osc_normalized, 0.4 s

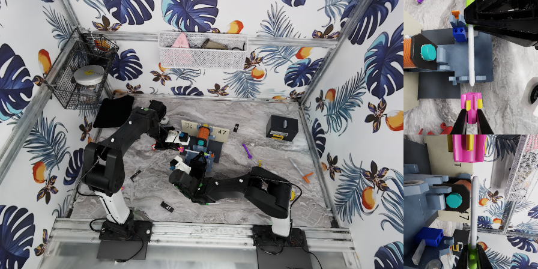R 289 14 145, 97 -19 -15, 15 -3 99, 10. L 321 125 145, -3 -53 -85, -97 21 -9, 11. Camera -144 17 936, 56 0 -83, 3 -100 2

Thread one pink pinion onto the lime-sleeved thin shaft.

[0.000, 0.000, 0.000, 0.000, 0.000, 0.000, 1.00, -0.004, -0.001, 0.003, 0.006, -0.002, -0.008, 1.00]
